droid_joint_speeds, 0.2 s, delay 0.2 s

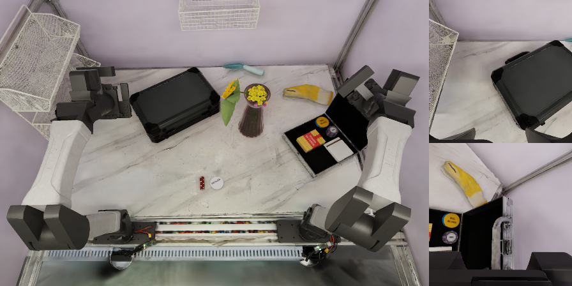R joints -28 73 71 -36 -8 -64, 322 -491 253, 75 -24 -62, 33 -67 67, 28. L joints 0 73 72 -41 -1 0, 339 308 230, 74 2 -67, 2 -100 -1, 74. Camera -144 -16 887, 48 2 -88, -1 -100 -2

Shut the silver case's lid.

[0.01, 0.00, -0.01, 0.01, 0.03, 0.00, 0.68, 0.00, 0.00, 0.00, 0.00, 0.00, 0.00, 0.00]
